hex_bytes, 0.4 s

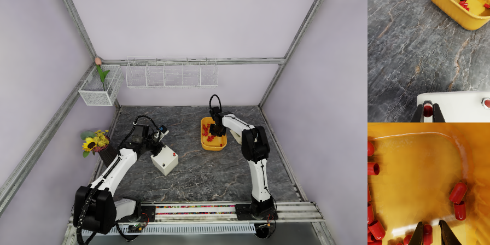R 219 860 590, 4 98 20, 98 0 -22, 21. L -119 727 435, 49 72 49, 69 1 -72, 8. Camera 877, 0 78 63, 100 0 0

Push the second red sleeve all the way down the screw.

8048067FF7F58017FCC558108027EC80A80D80AF6E
